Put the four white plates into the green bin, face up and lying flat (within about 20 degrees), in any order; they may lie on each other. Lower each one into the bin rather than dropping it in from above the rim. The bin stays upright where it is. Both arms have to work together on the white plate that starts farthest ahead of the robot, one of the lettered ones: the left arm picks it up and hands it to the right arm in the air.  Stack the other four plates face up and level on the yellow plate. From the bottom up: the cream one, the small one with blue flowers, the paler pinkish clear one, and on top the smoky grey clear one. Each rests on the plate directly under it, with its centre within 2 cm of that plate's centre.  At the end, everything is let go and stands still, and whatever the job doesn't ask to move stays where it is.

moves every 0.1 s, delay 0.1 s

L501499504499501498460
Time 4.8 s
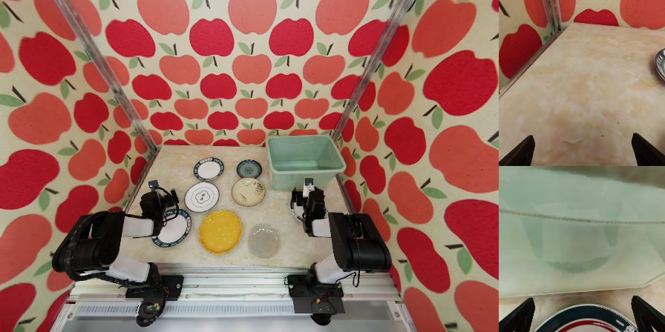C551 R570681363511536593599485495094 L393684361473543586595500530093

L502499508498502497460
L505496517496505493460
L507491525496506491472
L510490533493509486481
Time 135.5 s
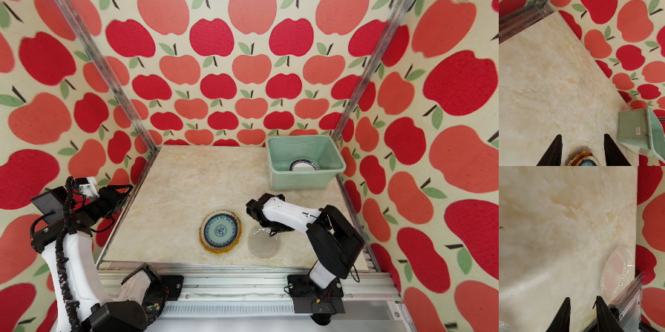C551 R551680315566574512575436483026 L391631332514550586559427533040

R543507489497525499500
R538507489497523499500
R529506489497517499500
R523506488497513499500
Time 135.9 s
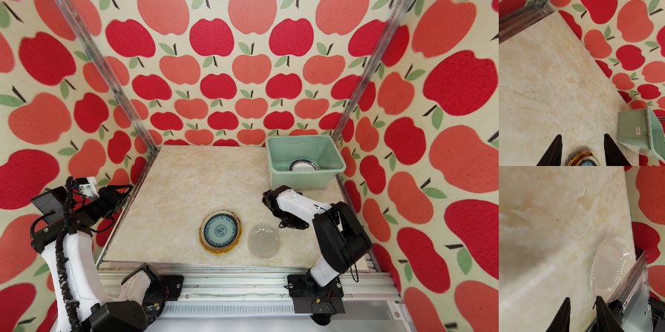C551 R562681315566575496569437463026 L391631332514550586559427533040

R520506488497511498500
R520505488496511498500
R516504489496509498500
R514504489495507499500
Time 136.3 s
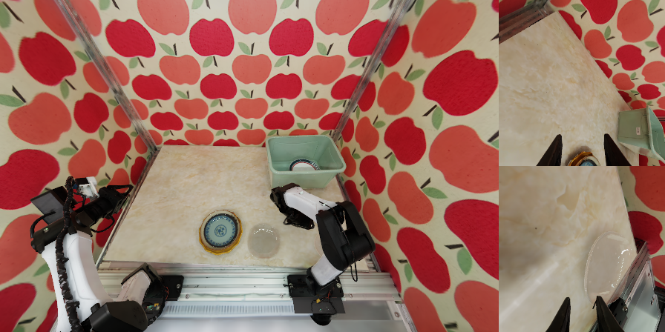C551 R567682315565575489564438454026 L390631332514550586559427533040

R512504489495506499500
R513505489495506499500
R512504489495506499500
R511504489495505498500
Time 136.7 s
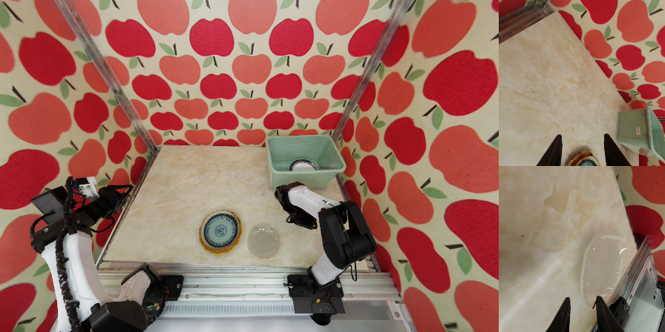C551 R570682315563576486562439450026 L390631332514550586559427533040

R511504489495505498500
R508504489495504498500
R507504489494502498500
R505504489494501498500
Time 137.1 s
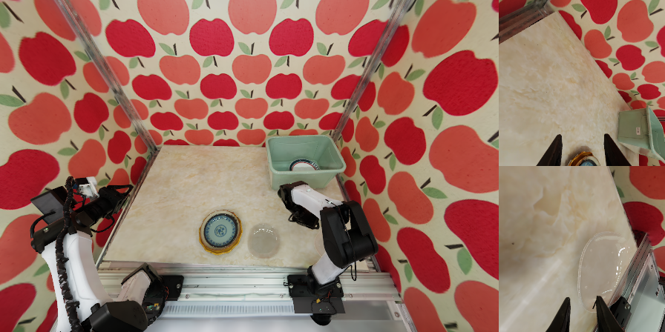C551 R571683315563576484560440447026 L390631332514550586559427533040

R504504489494501499500
R504504489494501498500
R504504489494501498500
R504504490494500498500
R504503491495500499500
R503501494496500499500
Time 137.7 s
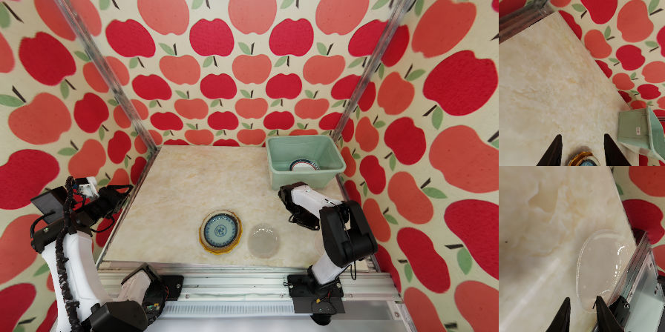C551 R572684313563575481559438448026 L390631332514550586559427533040

R501500496497500499500
R500499498
hold
hold
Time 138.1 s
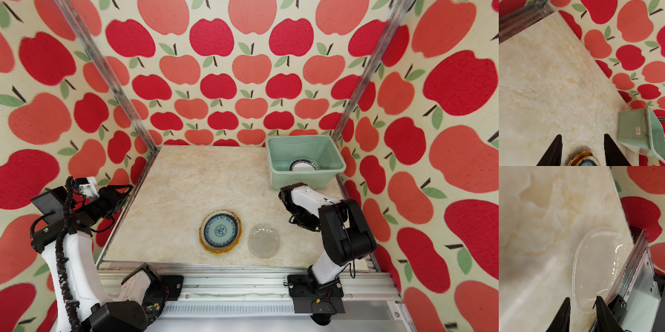C551 R572684312564574479558436450026 L390631332514550586559427533040

hold
hold
R500499502
hold
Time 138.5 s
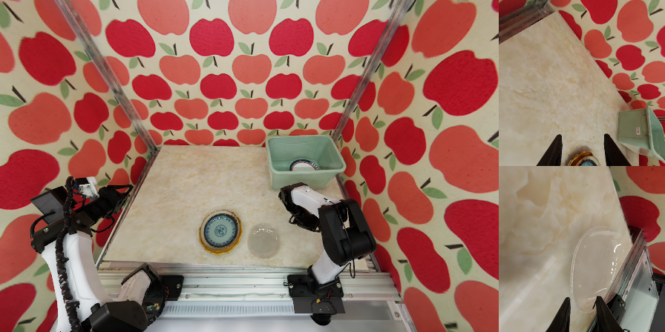C551 R572684312564574479558436450026 L390631332514550586559427533040

R500499502
R499499502
R499499502
R501508501
R502518499
R504524497
R506528495
R507523495
R509520496
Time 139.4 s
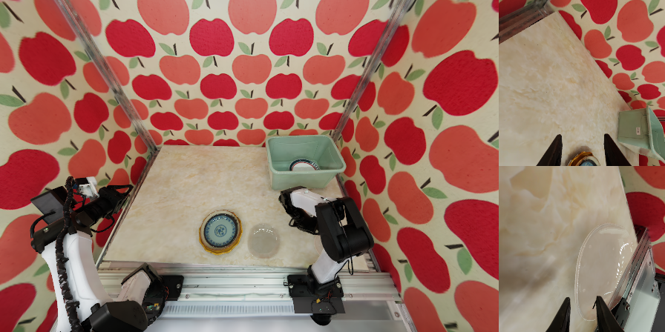C551 R573690309564574477558435450026 L390631332514550586559427533040

R509515496
R510511497
R509507498503498500500
R508505499503498500500
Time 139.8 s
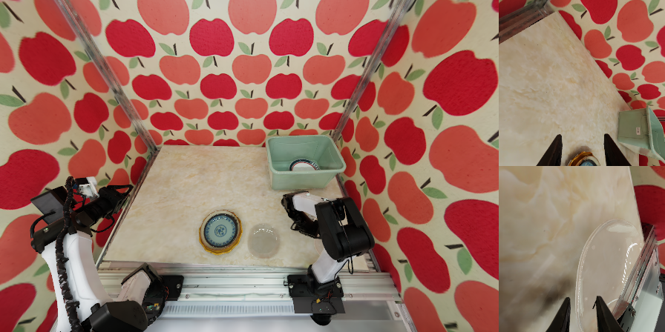C551 R576693307563574476558435450026 L390631332514550586559427533040

R507502501503498499500
R506501503503498499500
R505501502503498499474
R505500502503498499474
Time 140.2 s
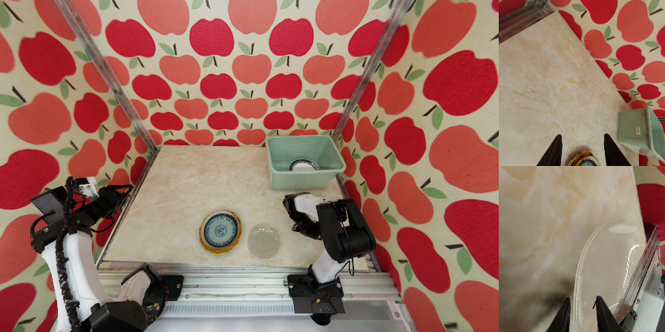C551 R576694307562575477558436450010 L390631332514550586559427533040

R504500501503498499491
R504499502502499498500
R504499502
R503500502
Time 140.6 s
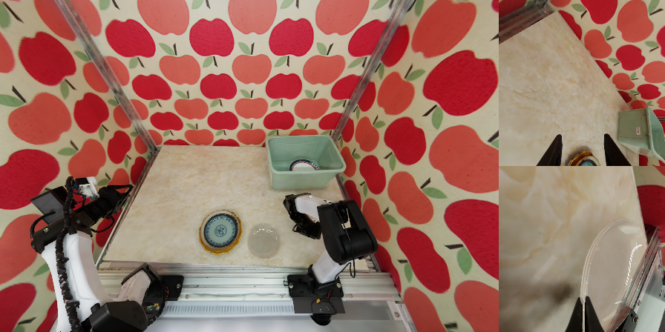C551 R577694307563575479559437450004 L390631332514550586559427533040

R502493501
R500486500
R492479502500495500498
R485473503499490499498
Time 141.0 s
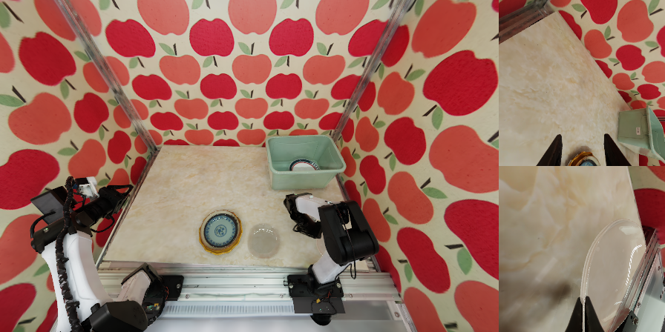C551 R577692307563575480558437449004 L390631332514550586559427533040

R479473505499486499498
R477474503497485498498
R486482500497490498498
R494488498497495498498
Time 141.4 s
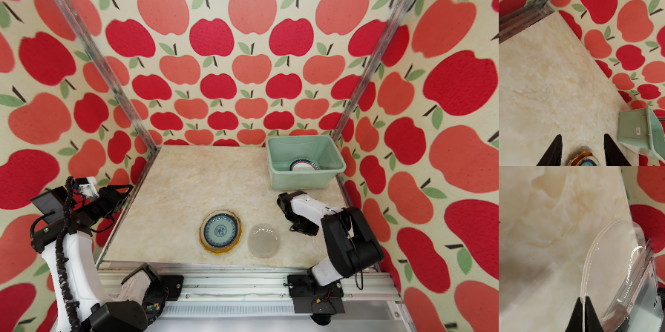C551 R570686310566575491566437458004 L390631332514550586559427533040

R500492497497499499498
R500493498
R499494499
R499495500
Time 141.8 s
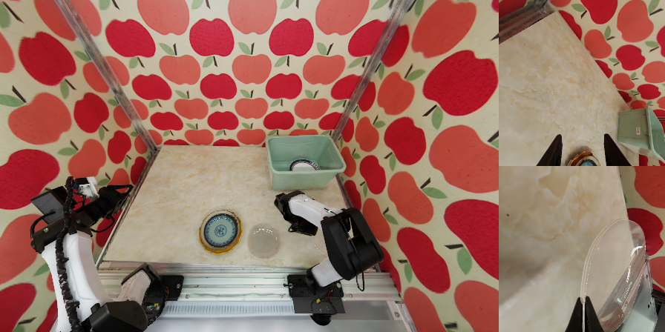C551 R570684309566574490566436460004 L390631332514550586559427533040

R499497500
hold
hold
hold
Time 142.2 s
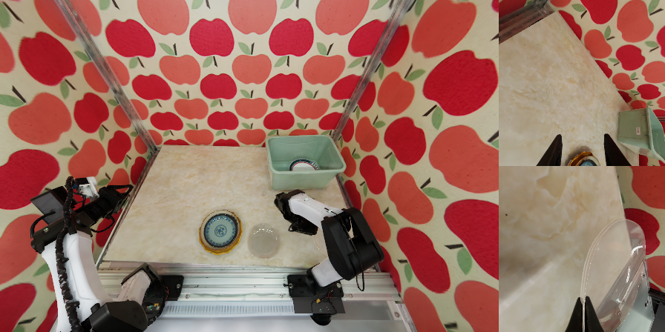C551 R570684309567574490565436460004 L390631332514550586559427533040

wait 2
R494500501500497500498
R489499503500493500498
R479497504500488500498
R472496506500484501498
R465494506500480501498
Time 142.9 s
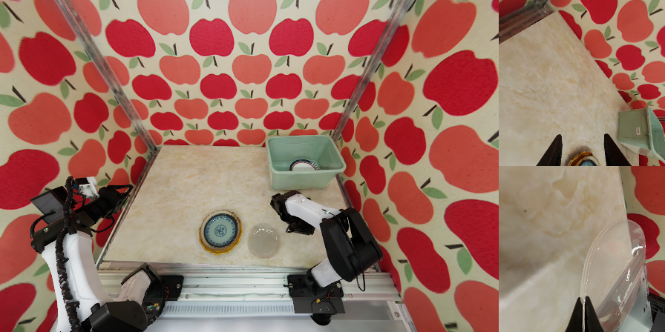C551 R565683310567574498570436467004 L390631332514550586559427533040

R461493506499477500498
R458492505499476500498
R458492504499476500498
R460493503499476499498
